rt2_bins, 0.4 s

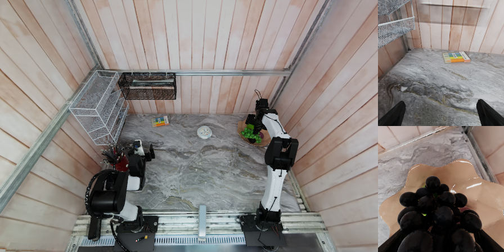R 544 -399 123, 44 -22 -87, -44 -90 1, 87. L 380 321 119, 98 9 -20, 10 -99 4, 94. Camera -118 47 909, 64 0 -77, -1 -100 -1

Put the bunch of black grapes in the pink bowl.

0 107 130 162 128 128 129 0 128 128 128 128 128 128 0
